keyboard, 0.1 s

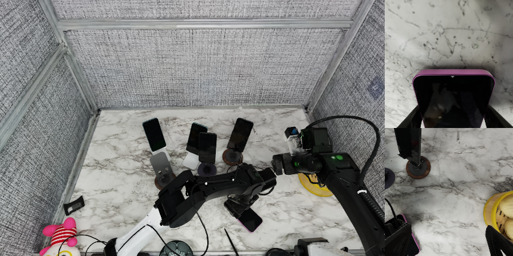R 329 699 431, -10 83 55, 98 0 18, 92. L 176 880 335, 0 100 1, 76 0 65, 71. Camera 896, 0 77 64, 100 1 0

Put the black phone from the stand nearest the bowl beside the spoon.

L> r2 z21
